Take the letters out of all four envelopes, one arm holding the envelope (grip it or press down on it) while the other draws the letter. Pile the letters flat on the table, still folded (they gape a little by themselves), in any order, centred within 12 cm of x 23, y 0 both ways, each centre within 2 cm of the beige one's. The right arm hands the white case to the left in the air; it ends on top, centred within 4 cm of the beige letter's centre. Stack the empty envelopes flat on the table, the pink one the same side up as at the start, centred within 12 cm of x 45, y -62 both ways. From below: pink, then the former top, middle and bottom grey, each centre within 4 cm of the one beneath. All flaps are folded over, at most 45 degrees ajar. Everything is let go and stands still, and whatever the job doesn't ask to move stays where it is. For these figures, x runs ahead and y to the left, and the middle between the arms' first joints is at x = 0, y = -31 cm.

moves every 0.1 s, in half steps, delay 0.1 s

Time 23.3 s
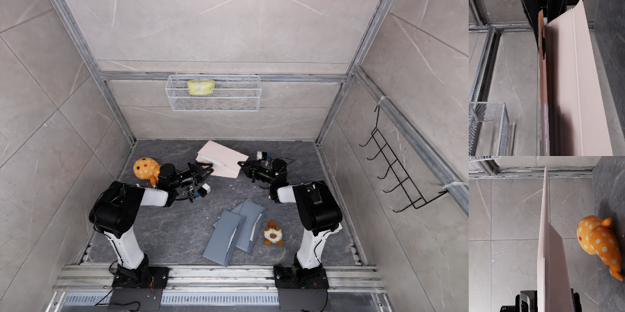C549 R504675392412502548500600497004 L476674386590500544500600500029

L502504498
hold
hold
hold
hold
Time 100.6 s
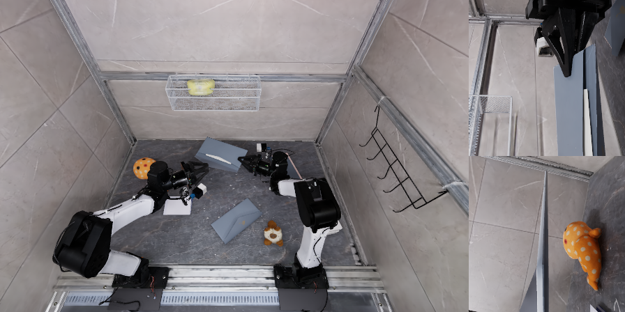C549 R505672397410504543515596524004 L473660377586510549496599488029

R497448481562498475496 L515488541493500505500
R496448479562498475496 L520502546491500506500
R494452479553498479496 L517504538491500504500
R495458481546498482496 L512496533495500503500
R498472487524500492496 L506494521
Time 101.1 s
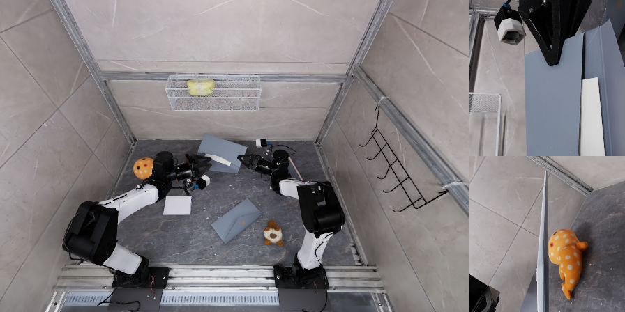C549 R504667395410503543526583549004 L476661384586514548493598483029

R501482492506500501496 L506496513
R502488498486500512496 L503502507506500499500
R506496501470500517496 L503506507511500498500
R505502505459500523496 L503510507513500496500
R507510507455500524496 L503518505513500496500
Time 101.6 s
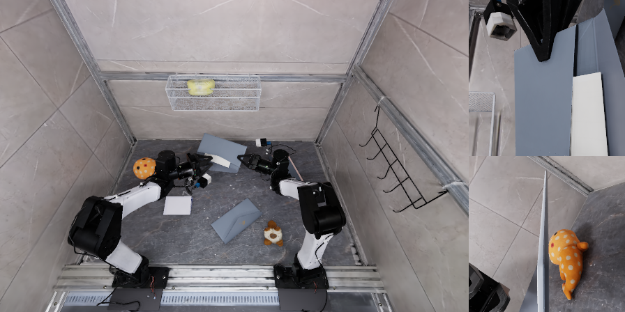C549 R504667395410503543524587543004 L477664387586514549493598483029

R507516507452500528496 L503524505513500494500
R509514506452500528496 L503528505515500495500
R508512503452498528496 L503538505520500493500
R508512501452498528496 L505542507522500492500
R508506499465500522496 L503524505520500491500
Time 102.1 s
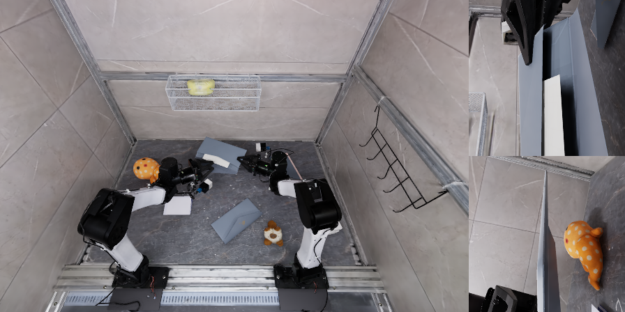C549 R504672397410504543510599512004 L477675388586511549495599487029

R509502498472498517496 L503514505520500491500
R509500496481498515496 L504502503522500490500
R509502496484498511496 L504506503518500491500
R507502493490498508496 L502506500511500494500
R507500493495498505496 L502494498509500494500
